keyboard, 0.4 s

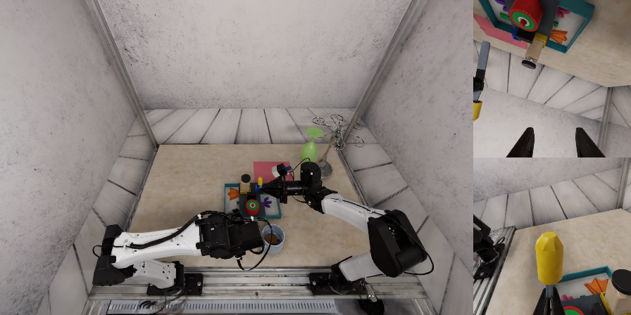R 104 661 429, -98 16 7, 10 16 98, 5. L -24 642 317, 2 59 81, -93 31 -20, 36. Camera 886, 0 74 67, 100 0 0

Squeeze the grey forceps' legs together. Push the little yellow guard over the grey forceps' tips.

R> d15 f15 w54 i7 e6 j3 x5
